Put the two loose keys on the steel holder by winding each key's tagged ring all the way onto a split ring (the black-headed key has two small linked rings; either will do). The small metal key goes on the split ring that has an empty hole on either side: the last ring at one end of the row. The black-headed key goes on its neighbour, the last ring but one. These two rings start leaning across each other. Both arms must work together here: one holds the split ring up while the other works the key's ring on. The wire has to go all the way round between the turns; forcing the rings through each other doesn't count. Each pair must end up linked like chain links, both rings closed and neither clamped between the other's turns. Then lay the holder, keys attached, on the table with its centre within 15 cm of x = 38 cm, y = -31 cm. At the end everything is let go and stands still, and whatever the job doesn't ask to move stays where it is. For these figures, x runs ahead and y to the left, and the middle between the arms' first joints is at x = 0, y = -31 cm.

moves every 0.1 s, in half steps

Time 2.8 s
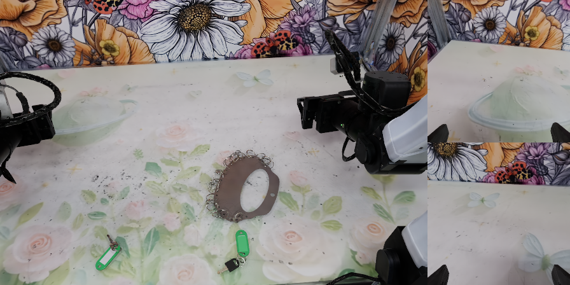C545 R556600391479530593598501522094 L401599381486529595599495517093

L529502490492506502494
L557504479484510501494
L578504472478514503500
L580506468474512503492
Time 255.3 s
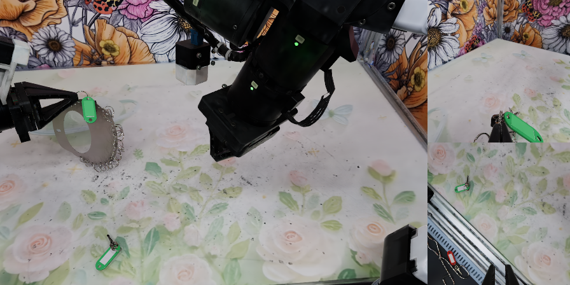C545 R499573320464592514567515572010 L441575360582518555556496417002

R493578488518476455500 L551500489500512508500
R480578491518476455500 L561504487499516510500
R468576494520476457500 L563506487497516512500
R460574498520476459500 L565506491497518512500
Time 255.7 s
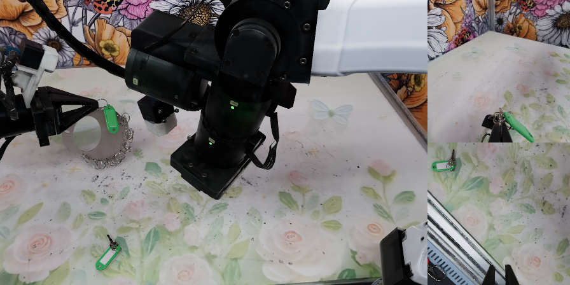C545 R495586317482597517558496582010 L451578358583525549552497414002

R474548503516484471500 L546498495500516508500
R470542504517484473500 L548504495500516508500
R462538504517482473500 L556512493497516510500
R468530502515484477500 L550508493498516506500
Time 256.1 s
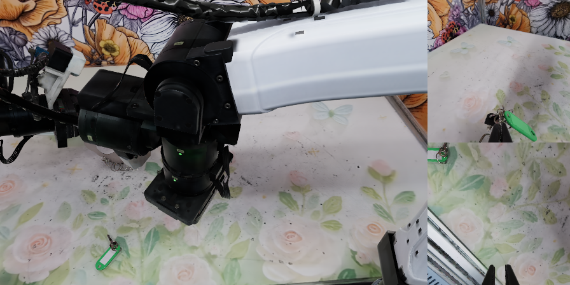C545 R488595316494597523548483586010 L459581357584531544546498411002

R466542498516482473500 L552514493498518508500
R466544500516480469500 L554520497498518508500
R474532501514484473500 L546518497498516508500
R472544498514482469500 L548528493496516508500
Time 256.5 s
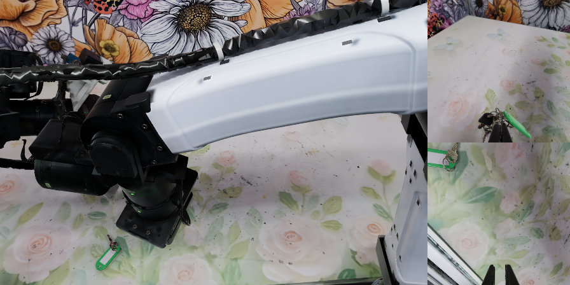C545 R481602315501596528538473589010 L466585356585536538541498409002

R474546499516480465500 L550528495497516510500
R480534499514484471500 L542526494498514508500
R498522500509490476500 L542542492493514510500
R518502505507496482500 L542554492491514512500
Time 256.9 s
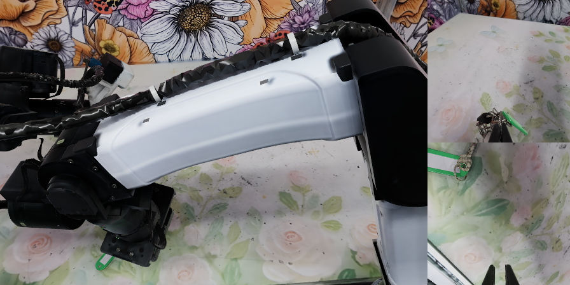C545 R476609314507594533529467590010 L472589356585540533536501407002

R518492507507498488500 L548568495489516513500
R518494507505498488500 L554564495491518514500
R518496505503498488500 L545544510501516512500
R516496503503498488500 L541534522509514511500
